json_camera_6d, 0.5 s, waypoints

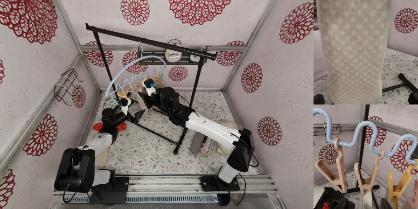R -71 -68 666, -71 -49 50, 68 -64 36, 38. L -114 13 774, 73 -53 44, 68 55 -47, 94. Camera 865, 0 -64 -77
{"right": {"position": [-0.071, -0.068, 0.666], "rotation": [-0.147, -0.599, -0.787, 0.684, -0.637, 0.356], "gripper": 0.038}, "left": {"position": [-0.114, 0.013, 0.774], "rotation": [-0.008, -0.645, -0.764, 0.685, 0.553, -0.474], "gripper": 0.094}}

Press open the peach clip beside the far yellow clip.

{"right": {"position": [-0.079, -0.075, 0.672], "rotation": [-0.149, -0.600, -0.786, 0.688, -0.634, 0.354], "gripper": 0.037}, "left": {"position": [-0.096, -0.016, 0.795], "rotation": [-0.060, -0.605, -0.794, 0.741, 0.506, -0.441], "gripper": 0.094}}
